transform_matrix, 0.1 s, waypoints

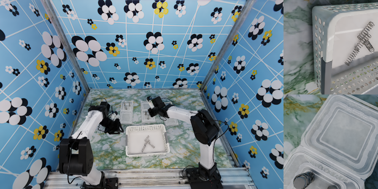R 451 -52 74, 56 27 -79, 44 -90 1, 15. L 264 182 141, -13 -52 -84, 3 -85 52, 30. Camera -74 84 878, 66 -7 -75, -10 -99 1
right matrix: 0.703 0.443 0.556 0.451 0.353 -0.897 0.267 -0.052 0.617 0.009 -0.787 0.074; gripper: 0.015
left matrix: 0.991 0.029 -0.131 0.264 -0.044 -0.853 -0.520 0.182 -0.127 0.521 -0.844 0.141; gripper: 0.030

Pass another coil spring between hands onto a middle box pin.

right matrix: 0.712 0.427 0.558 0.453 0.337 -0.904 0.262 -0.053 0.617 0.002 -0.787 0.058; gripper: 0.000
left matrix: 0.990 0.029 -0.136 0.264 -0.047 -0.853 -0.520 0.182 -0.131 0.522 -0.843 0.140
